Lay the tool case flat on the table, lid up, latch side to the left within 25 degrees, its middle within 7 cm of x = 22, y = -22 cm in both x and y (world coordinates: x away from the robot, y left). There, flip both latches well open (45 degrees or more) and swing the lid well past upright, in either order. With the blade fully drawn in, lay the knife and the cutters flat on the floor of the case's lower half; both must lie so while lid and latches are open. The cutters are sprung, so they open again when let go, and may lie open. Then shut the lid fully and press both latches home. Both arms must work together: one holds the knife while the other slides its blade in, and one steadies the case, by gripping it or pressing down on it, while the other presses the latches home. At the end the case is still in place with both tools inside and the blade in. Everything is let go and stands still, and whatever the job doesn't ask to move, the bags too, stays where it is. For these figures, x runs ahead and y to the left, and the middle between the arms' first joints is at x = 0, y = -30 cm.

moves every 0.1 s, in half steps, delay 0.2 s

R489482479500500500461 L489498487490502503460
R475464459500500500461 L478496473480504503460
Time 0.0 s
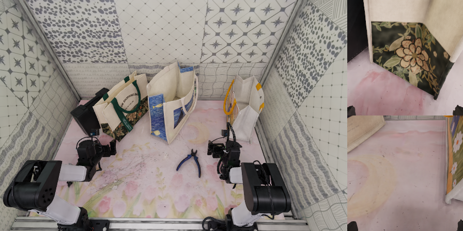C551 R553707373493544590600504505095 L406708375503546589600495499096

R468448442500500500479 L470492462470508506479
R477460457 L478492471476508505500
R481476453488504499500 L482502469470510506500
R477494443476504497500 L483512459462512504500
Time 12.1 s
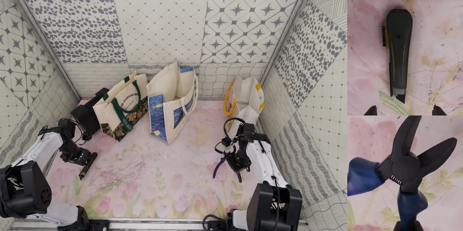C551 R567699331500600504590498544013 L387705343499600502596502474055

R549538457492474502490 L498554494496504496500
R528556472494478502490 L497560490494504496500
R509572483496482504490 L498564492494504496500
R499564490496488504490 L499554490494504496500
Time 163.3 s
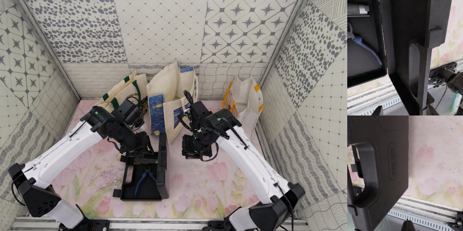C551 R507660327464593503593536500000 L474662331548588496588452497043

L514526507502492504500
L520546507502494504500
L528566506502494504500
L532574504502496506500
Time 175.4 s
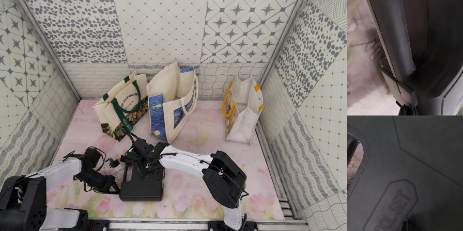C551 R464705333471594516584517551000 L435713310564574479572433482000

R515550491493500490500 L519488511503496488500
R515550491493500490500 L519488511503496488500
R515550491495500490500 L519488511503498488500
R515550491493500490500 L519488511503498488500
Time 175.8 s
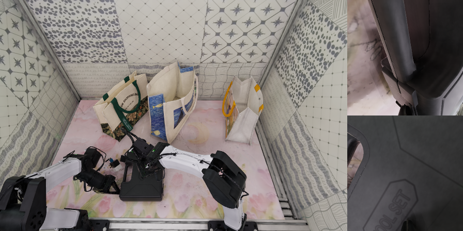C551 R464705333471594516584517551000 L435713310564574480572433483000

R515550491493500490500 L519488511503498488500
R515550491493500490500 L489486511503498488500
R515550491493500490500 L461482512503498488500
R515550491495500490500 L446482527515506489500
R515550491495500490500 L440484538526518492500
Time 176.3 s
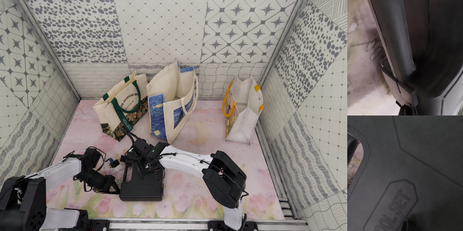C551 R464705333471594516584517551000 L433712311566573481571432483000

R515550491493500490500 L457488547538530498500
R515550491493500490500 L469494550542534501500
R515550491493500490500 L479498553546534503500
R515550491493500490500 L480502559548532505500
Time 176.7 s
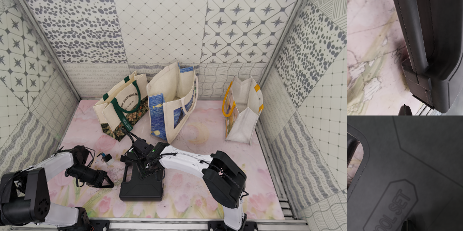C551 R464705333471594516584517551000 L426710319567573488567433468000

R515550491495500490500 L478504569550530505500
R515550491495500490500 L479504575553528507500
R515550491493500490500 L477504580555528507500
R515550491493500490500 L477504580555528507500
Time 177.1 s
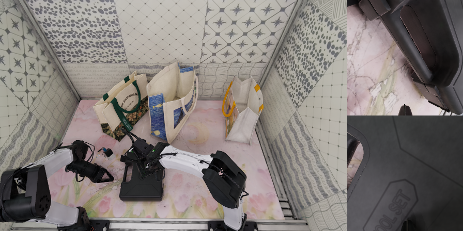C551 R464705333471594516584517551000 L425710326566575495560443444000

R515550491493500490500 L477504582555528507500
R515550491493500490500 L475504584557528507500
R515550491493500490500 L475502584556528505500
R515550491495500490500 L477500586558526504500
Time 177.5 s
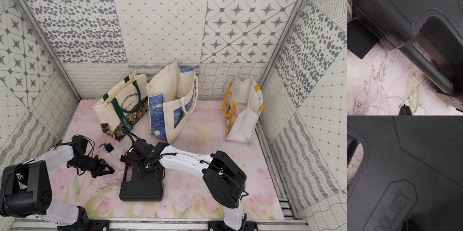C551 R464705333471594516584517551000 L423711336565576504552460425000

R515550491493500490500 L479498587558526502500
R515550491493500490500 L481494587558528500500
R515550491493500490500 L487508579552524501500
R515550491493500490500 L492522569544520499500
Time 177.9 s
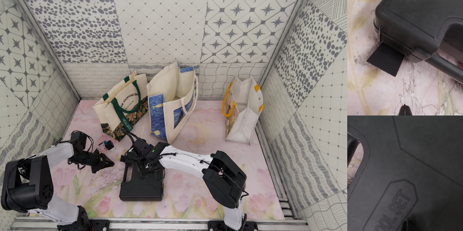C551 R464705333471594516584517551000 L421712345564575514542481411000

R515550491493500490500 L501538548532512498500
R515550491495500490500 L506548532520508499500
R515550491493500490500 L505536518512504497500
R515550491493500490500 L501518518510502497500
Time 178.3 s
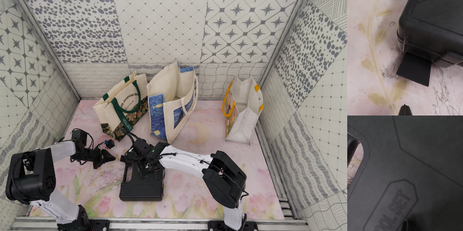C551 R464705333471594516584517551000 L420717352565573521535495406000

R515550491493500490500 L515504517510502497500
R515550491495500490500 L533500512506502498500
R515550491493500490500 L543494507
R515550491493500490500 L539484510
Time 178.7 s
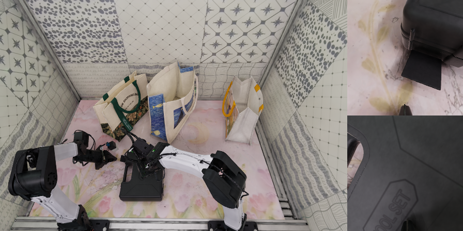C551 R464705333471594516584517551000 L422720353565573522533499406000

R515550491493500490500 L527472514504494498500
R515550491495500490500 L521464517504492498500
R515550491495500490500 L521462515504492498500
R515550491493500490500 L521460515502494500500
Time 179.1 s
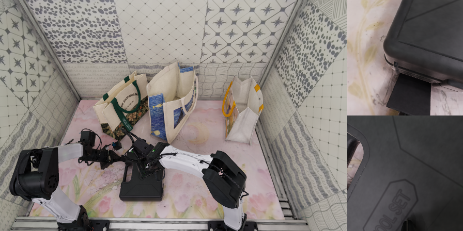C551 R464705333471594516584517551000 L429717353566572521532498405000

R515550491493500490500 L502466506502494500500
R515550491493500490500 L482472499
R515550491495500490500 L478480501
R515550491493500490500 L484486503
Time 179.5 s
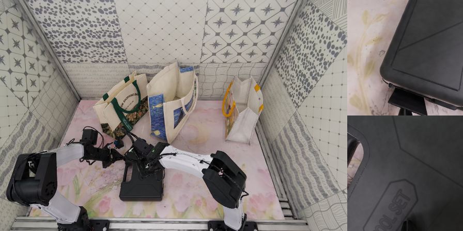C551 R464705333471594516584517551000 L431713352566572521532498405000

R515550491493500490500 L500490504
R515550491493500490500 L512492507
R515550491495500490500 L512492507
R515550491493500490500 L515494509
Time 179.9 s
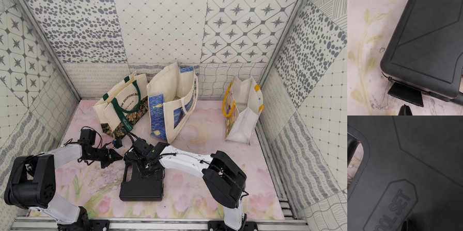C551 R464705333471594516584517551000 L430712352566572521533498406000

R515550491493500490500 L515494509
R515550491493500490500 L517494509
R515550491493500490500 L517494511
R515550491493500490500 L515494511
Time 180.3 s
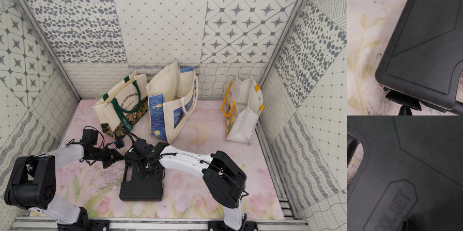C551 R464705333471594516584517551000 L433712352566572521532498405000

R515550491495500490500 L515494511
R515550491493500490500 L519494509
R515550491493500490500 L519492509
R515550491493500490500 L516492507504500496500
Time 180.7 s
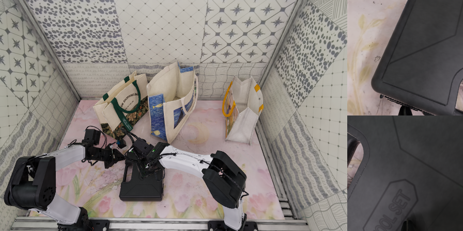C551 R464705333471594516584517551000 L434713352564574522535498406000

R515550491493500490500 L518490507504502494500
R515550491495500490500 L518488505506502492500
R515550491493500490500 L518488507506504492500
R515550491493500490500 L518488507506504492500
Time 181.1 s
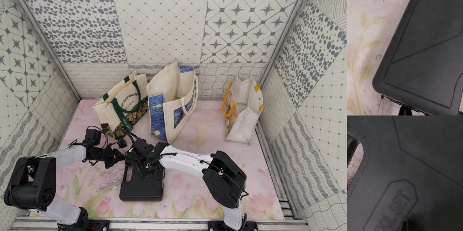C551 R464705333471594516584517551000 L434713352563574522536498407000

R515550491493500490500 L518488507506504492500
R515550491495500490500 L516488505506504494500
R515550491493500490540 L488484505506504494500
R515550491493500490540 L458482505504504492500
R520522497495502490526 L440470496504504492500
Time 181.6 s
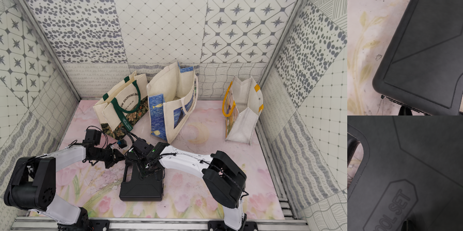C551 R463705332469594516583519552014 L434713352563574522536498407000

R536496506497506486500 L429458488504502494500
R533468508497506488500 L434454476504504498500
R528466506497506490500 L456460477504506498500
R552446499500504496500 L449442457504506500500
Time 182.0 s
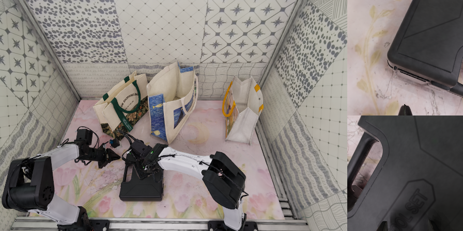C551 R462702331470594515583518553039 L424709350565572523536498407000

R585436489500502498500 L438424438
R611436483 L432416430
R615442479 L440418430
R607464473 L453432427496508496500
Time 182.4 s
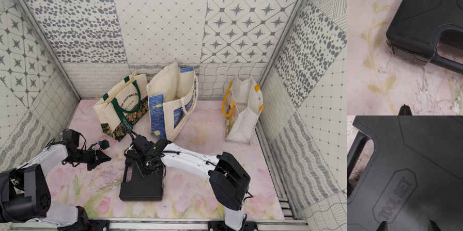C551 R470695332470594517584517552039 L415700345564572527537501407000

R581490473496498496500 L470452440494508494500
R581494473494498496500 L487468459494508494500
R582490471494498498500 L500482474496506494500
R592484470 L501486484
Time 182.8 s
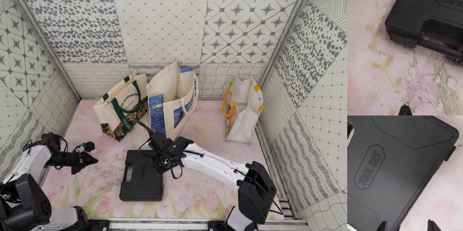C551 R483689330471594519584516552039 L408693337565572524535500406000

R575482473 L498488492
R564486472494496500500 L496488494
R556496473494496498500 L494488496
R556500473492496498500 L494488498
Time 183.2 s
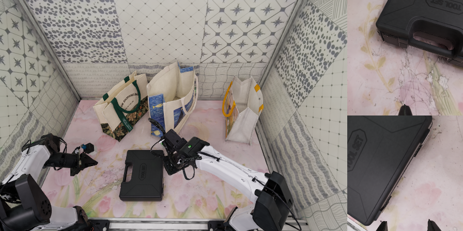C551 R493685329470593520584516551039 L409693336566572522533499406000

R550498473492498498500 L498492500
R543498475494498500500
R537502476494498500500
R533504476494498500500
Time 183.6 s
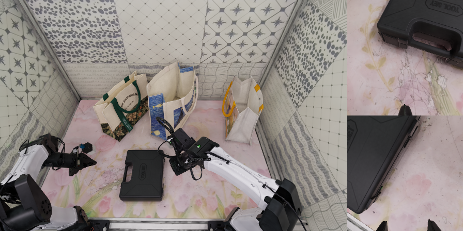C551 R500684328471594519584515551039 L409691335567571523534499406000

R531502476494498500500
R529502478494498500500
R529502478494498502500
R525504478492498502500
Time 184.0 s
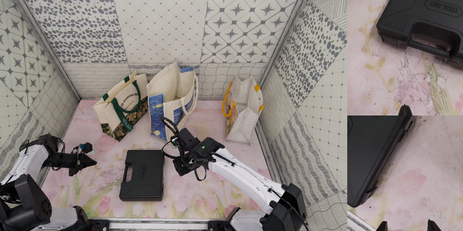C551 R503683327471594519584515552040 L409691335567571523534499406000

R519506479492498502500
R513506479494498500500
R511506481494500500500
R511506481494500502500
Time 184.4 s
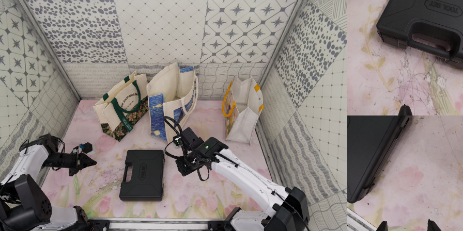C551 R505683327471594519584515552040 L409691335567571523534499406000

R511506483
R507504486
R504502492
R502502496
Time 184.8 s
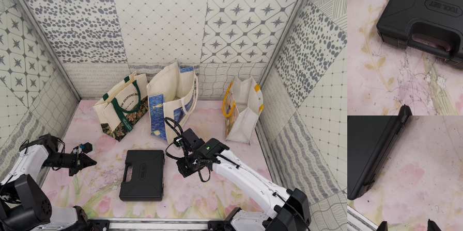C551 R506684325471594517584517552040 L409691335567571523534499406000

hold
hold
hold
hold
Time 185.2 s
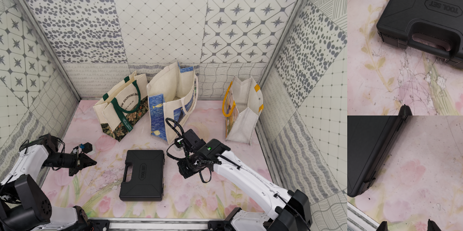C551 R506684324470594516584518552040 L409691335567571523534499406000

L498500500500500502540
L498500500500500502540
L498500500500500502526
hold
hold
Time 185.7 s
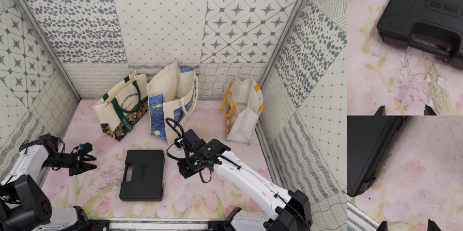C551 R506684324470594516584518552040 L409691335566571523534499406039

hold
hold
hold
hold
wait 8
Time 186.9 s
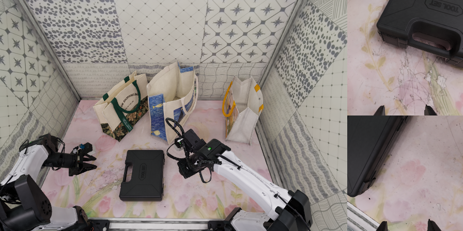C551 R506684324470594516584518552040 L408691335566572523534499406040

hold
hold
hold
hold
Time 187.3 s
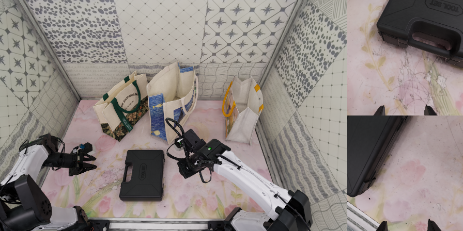C551 R506684324470594516584518552040 L408691335566572523534499406040

done
